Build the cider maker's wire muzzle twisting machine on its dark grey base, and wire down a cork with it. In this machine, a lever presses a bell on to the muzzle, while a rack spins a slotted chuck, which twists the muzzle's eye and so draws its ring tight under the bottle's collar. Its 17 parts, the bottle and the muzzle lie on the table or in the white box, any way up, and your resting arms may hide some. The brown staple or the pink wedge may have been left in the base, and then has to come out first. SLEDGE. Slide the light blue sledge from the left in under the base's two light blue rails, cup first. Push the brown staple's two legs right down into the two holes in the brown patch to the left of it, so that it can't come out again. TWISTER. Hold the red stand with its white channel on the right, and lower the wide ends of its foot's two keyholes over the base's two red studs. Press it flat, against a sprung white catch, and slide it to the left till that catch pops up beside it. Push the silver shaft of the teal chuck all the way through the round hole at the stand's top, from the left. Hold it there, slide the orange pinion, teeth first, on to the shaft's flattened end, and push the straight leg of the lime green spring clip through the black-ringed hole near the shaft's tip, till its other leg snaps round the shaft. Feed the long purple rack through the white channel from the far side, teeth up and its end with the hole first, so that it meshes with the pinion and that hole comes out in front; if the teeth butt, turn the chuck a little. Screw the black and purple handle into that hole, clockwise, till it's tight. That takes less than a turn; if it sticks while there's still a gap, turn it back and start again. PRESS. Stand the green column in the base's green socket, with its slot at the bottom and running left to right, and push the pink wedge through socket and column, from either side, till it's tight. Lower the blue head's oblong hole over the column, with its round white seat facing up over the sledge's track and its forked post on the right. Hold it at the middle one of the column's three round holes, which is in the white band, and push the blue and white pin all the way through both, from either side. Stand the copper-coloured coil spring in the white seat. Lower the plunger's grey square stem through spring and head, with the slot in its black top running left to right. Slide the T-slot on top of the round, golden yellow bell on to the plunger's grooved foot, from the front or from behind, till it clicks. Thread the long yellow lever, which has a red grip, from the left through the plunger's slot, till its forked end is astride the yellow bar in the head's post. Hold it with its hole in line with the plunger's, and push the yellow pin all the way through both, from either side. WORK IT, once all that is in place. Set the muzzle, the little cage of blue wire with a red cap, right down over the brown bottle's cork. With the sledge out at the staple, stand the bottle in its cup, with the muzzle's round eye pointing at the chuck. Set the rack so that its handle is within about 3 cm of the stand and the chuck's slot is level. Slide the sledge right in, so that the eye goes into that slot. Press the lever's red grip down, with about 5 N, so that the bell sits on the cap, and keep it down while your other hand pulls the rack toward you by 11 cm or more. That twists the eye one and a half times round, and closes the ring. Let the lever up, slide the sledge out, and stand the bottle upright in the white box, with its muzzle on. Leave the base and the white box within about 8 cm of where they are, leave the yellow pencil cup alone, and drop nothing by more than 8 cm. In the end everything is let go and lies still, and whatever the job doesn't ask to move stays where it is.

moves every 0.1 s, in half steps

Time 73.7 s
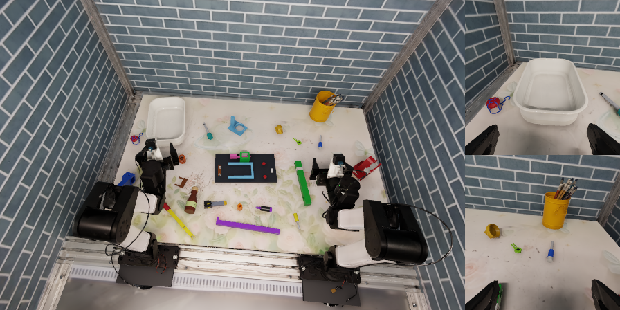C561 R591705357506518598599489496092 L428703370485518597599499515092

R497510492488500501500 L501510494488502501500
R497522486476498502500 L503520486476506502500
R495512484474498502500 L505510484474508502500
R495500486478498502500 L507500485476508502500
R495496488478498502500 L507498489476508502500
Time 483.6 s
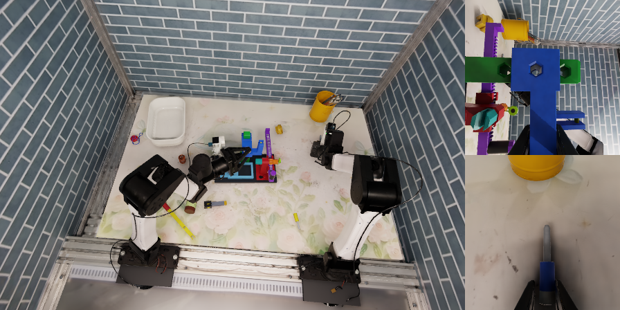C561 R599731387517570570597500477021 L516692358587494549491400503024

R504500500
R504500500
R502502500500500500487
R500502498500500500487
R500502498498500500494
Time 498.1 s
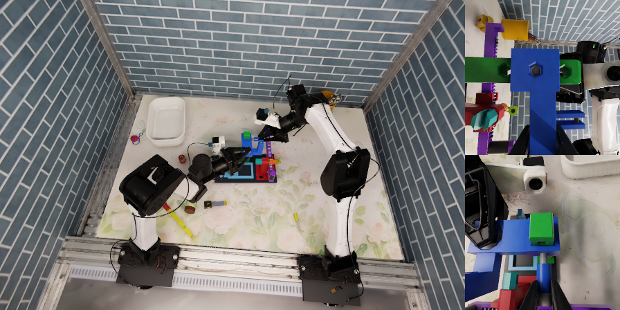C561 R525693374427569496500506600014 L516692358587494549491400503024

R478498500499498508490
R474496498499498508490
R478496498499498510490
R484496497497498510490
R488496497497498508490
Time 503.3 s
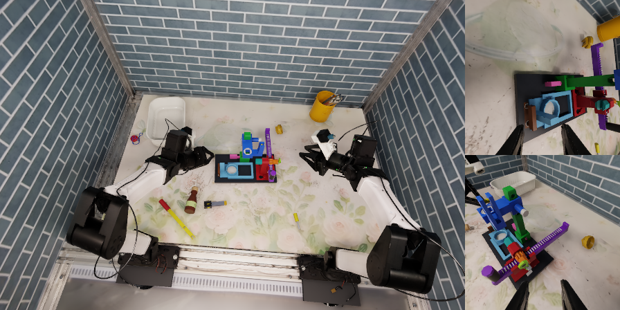C561 R563686355432540562568502574033 L475707360555567549579439495040

R554474451532534519500 L406542502499504562500
R535470469527522512500 L429538496496502549500
R530472473525520510500 L429540496494502547500
R532474471525520510500 L424538501496500549500
R537488461523524510500 L416538507497500552506
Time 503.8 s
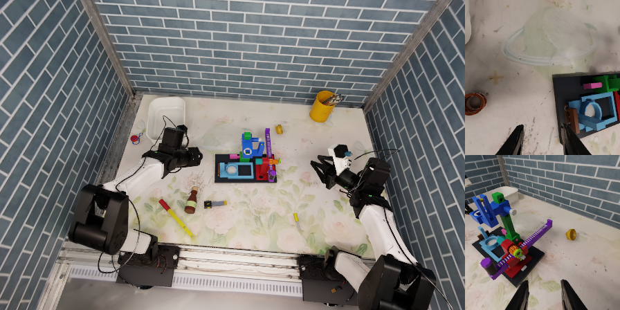C561 R572687346443529576581504559033 L463712363536579550593463492041

R533488463523520508500 L418534507496500551506
R520480478520512504500 L434528502495500541500
R509476491518506500500 L442524497495500535500
R502478498516502497500 L447522495495498531500
R498480498514500497500 L453522494494498529500
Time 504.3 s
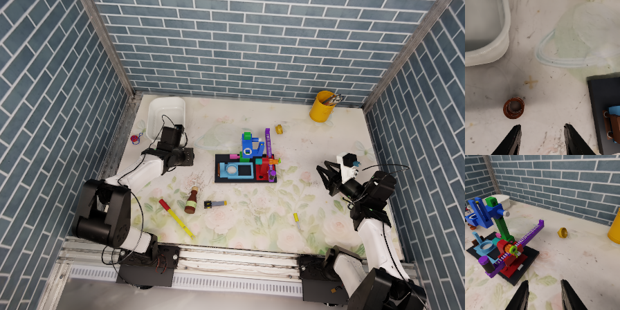C561 R576687343448524582585505552033 L454716365519584552598484491046

R498484498514500495500 L457520494494498525500
R498486496514500495500 L461518493494498521500
R498486496514500495500 L463516493494498519500
R498486498512500495500 L465518493494496519500
R500488502508500497500 L467518491493496517500
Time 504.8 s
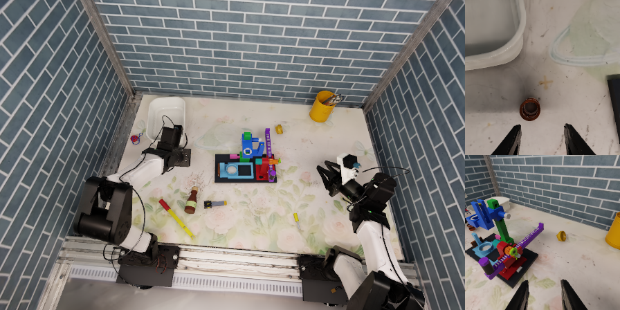C561 R576685342448521583585501553033 L449718366511585552599494490046

R500494502 L469516491493496515500
L475512490493498511500
L479510490493498509500
L483510489495498506500
L485508489494496505500
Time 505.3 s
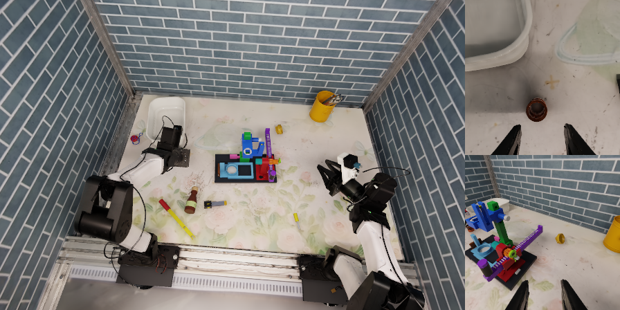C561 R576685343448519583585500553033 L448718366508585552599497490046

L485508489494496505500
L487508489494496505500
L491508489494498503500
L495506490
L497504492
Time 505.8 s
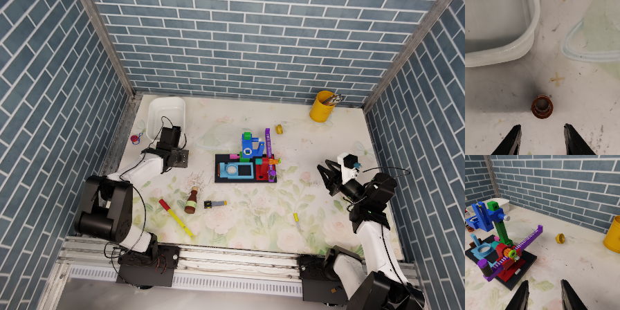C561 R576685342448519583585500553033 L446719365505586550600499492046

L500502496
hold
hold
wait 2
L505512514502506498500
L508522523504512498500
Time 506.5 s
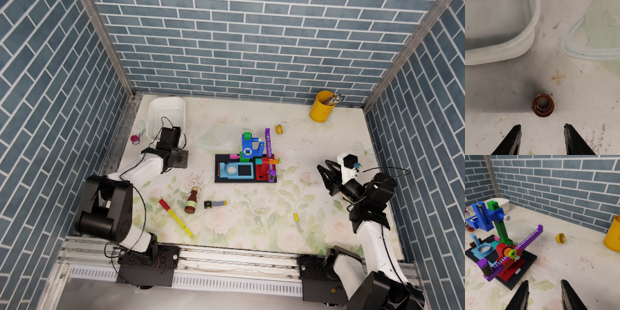C561 R576685342448520583585500553033 L445720365505587549600499491046

L510526527504514498500
L511524529506512495500
L512518527508510495500
L510514525508506495500
L510512519506506495500
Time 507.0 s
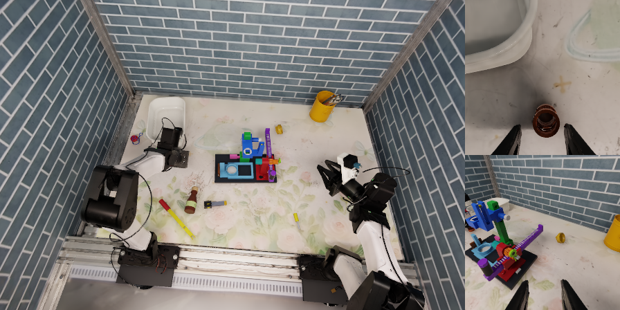C561 R576685342448520583585501553033 L445725369506587549599500487046

L509512515504504496500
L509514513
L509516511502502496500
L509518511
L509512509
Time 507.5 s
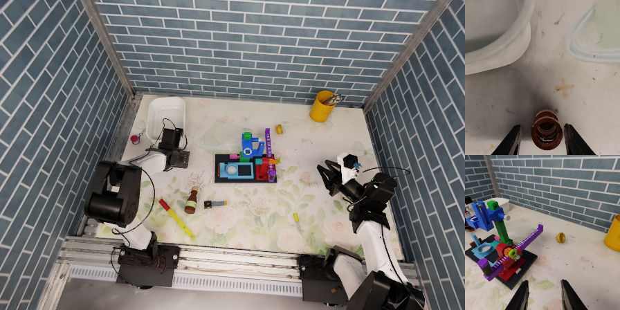C561 R576685342448520583585501553033 L445728370506587548599500487046

L509506507
L509502507502502496487
L508502505502502496487
L508502505502502496492
L508502505
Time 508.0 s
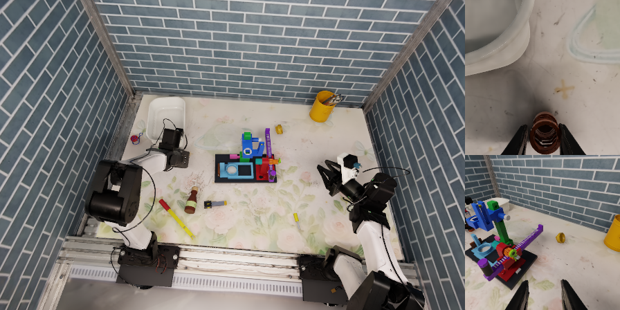C561 R576685342448520583585501553033 L445729370507587548599500487033

L506502505
L504500504
L504500502500500498485
L502500500500500500485
L500500500500500500491
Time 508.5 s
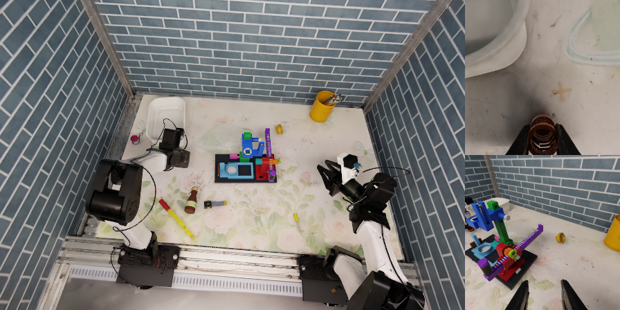C561 R576685342448520583585501553033 L446729371508587549599499486027

L500500500500500500491
L500500500500500500491
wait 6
L503476488494502501490
L506454477488506503490
L526426476490518503490
L546402480496530502490
L569394480498542500490
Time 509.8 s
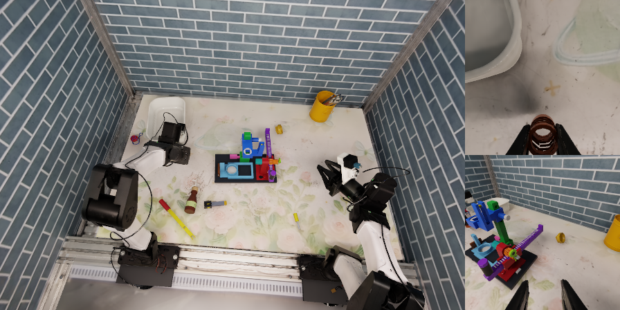C561 R576685342448520583585501553033 L449719370511588546598499479027

L584400475496552500490
L588408468494556503490
L587410464492556503490
L587408464494556503490
L585406464494556503490
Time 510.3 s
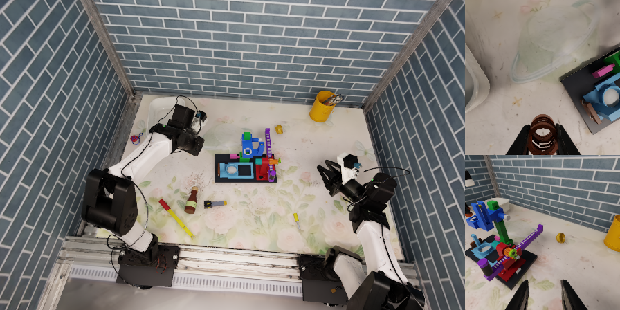C561 R576685342448520583585501553033 L467700370526587542586499449027

L585416462494556503490
L585430459492556503490
L586446454490556503490
L586450452492556503490
L584458449492552503490
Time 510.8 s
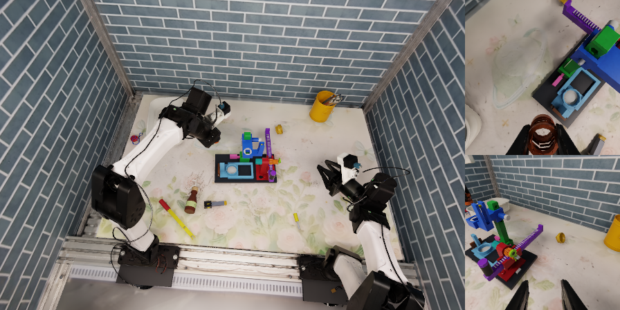C561 R576685342448520583585501553033 L485685368539586533565500424027

L580464445494550503490
L579474443494548503490
L579478443492546503490
L556486453492534503490
L555488461492528503490
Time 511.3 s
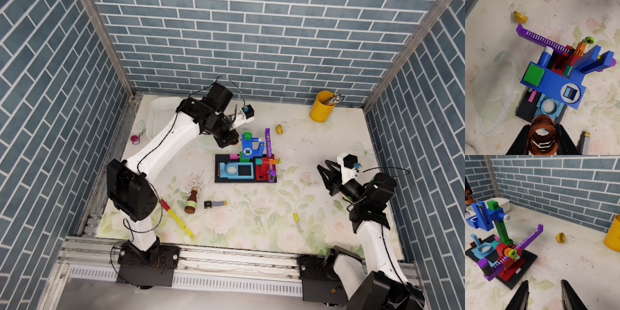C561 R576685342448520583585501553033 L501680362545586522543500410027

L549490466492522505490
L548488472494518503490
L546494474492514503490
L534498477492510503490
L531498485494508503490
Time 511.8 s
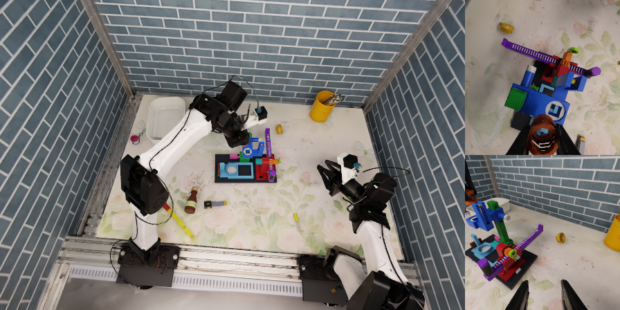C561 R576685342448520583585501553033 L510678361546587517536500407027

L527498484494506503490
L521498482494504503490
L513502483494504503490
L504508482494502503490
L503514484
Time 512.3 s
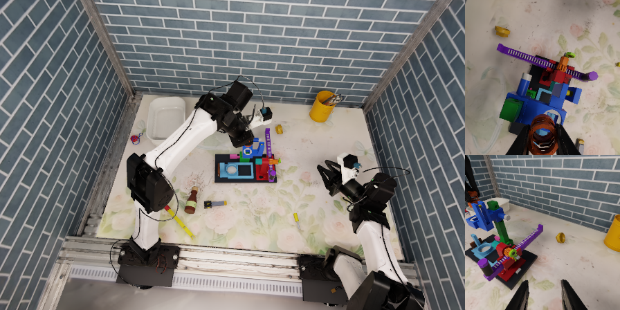C561 R576685342448520583585501553033 L513679361546587516534499406027

L503520484
L503520484
L505510486
L507498489
L507492489
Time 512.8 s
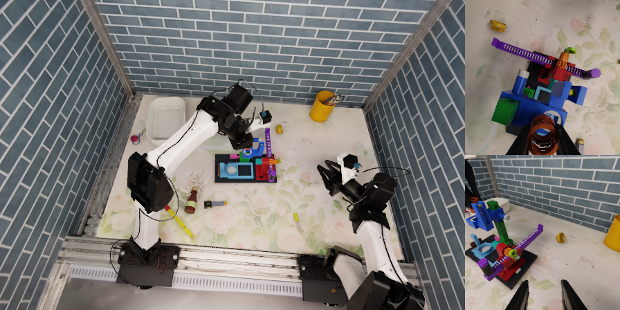C561 R576685342448520583585501553033 L512682360545588514534498406027

L505494488
L503494488
L501494492
L499492494
L498490496
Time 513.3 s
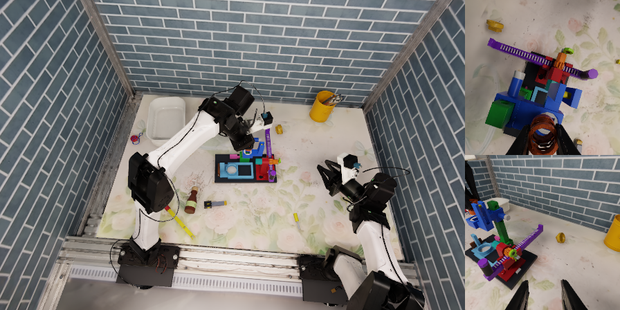C561 R576685342448520583585501553033 L513683359545588514533498406027

L498490496
L498492496
L500494498
hold
hold
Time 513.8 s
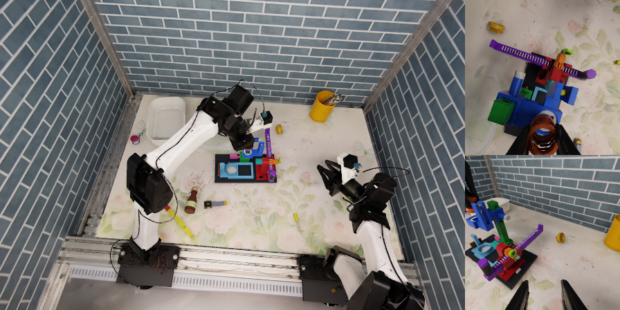C561 R576685342448520583585501553033 L513681359545588514533498406027

hold
L502502498502500502490
L502502496506500501490
L503504494508500503490
L501502494510498503490
L500496502510498503490
L497496508510496501490
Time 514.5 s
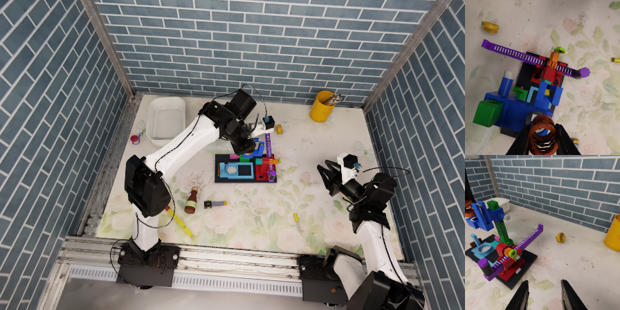C561 R576685342448520583585501553033 L514682356545588514532499405027

L495496514508496501490
L495498512508496501490
L497498512506496501490
L495498512506496501490
L497498510504498502490
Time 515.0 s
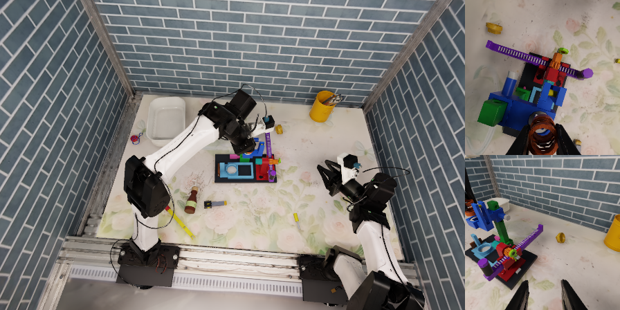C561 R576685342448520583585501553033 L514682357544588517533501405027

L497498506
L498498504
hold
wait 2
L498504504502500500490
L499508508
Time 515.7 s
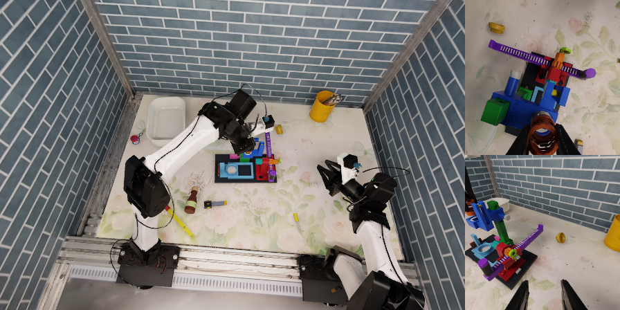C561 R576685342448520583585501553033 L514682357544588518533503406027

L497510508
L496516502
L496522500
L494520501
L496512502
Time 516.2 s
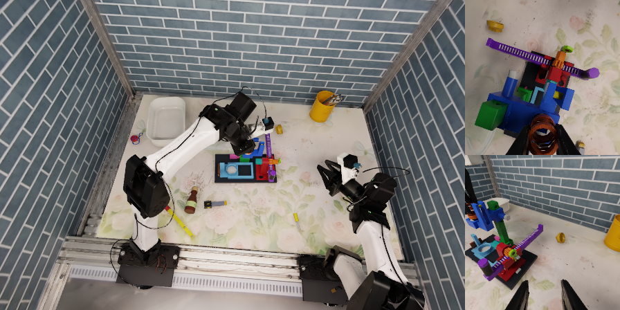C561 R576685342448520583585501553033 L514685358544588518533502406027

L496506502
L496502502
L496502500
L496504500
L494504501
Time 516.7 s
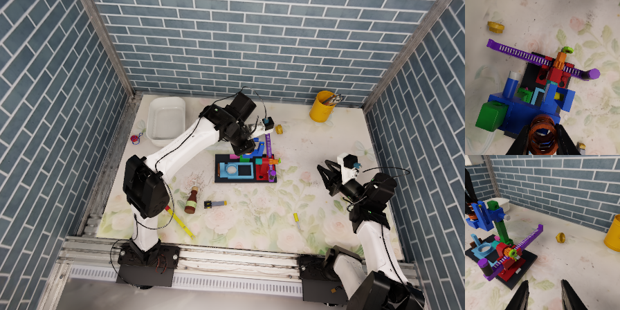C561 R576685342448520583585501553033 L514685358544588518533503406027

L494504501
L496502500
hold
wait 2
L500502500
L502504500
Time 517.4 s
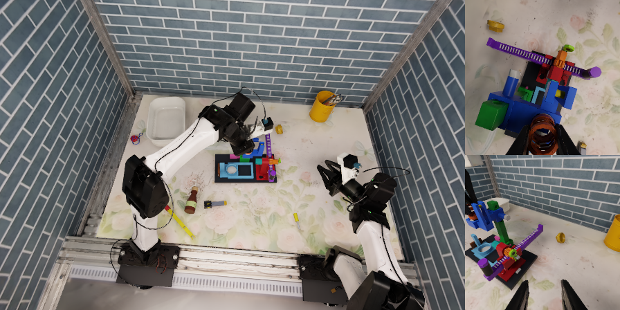C561 R576685342448520583585501553033 L513685358544588518533503406027

L502506500
L502506500
L504506498
L505504494
L502502498
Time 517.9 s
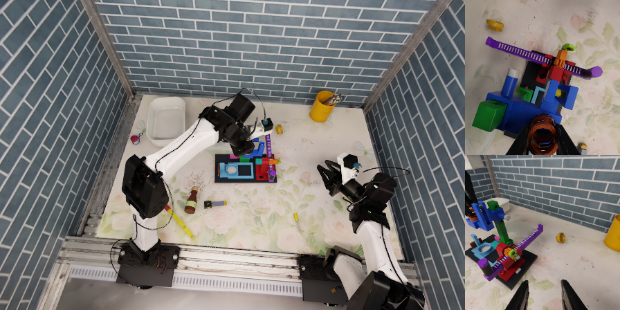C561 R576685342448520583585501553033 L513686358544588518533503406027

L500502500
hold
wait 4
L500500500
L500500500500500500514
L500500500500500500506
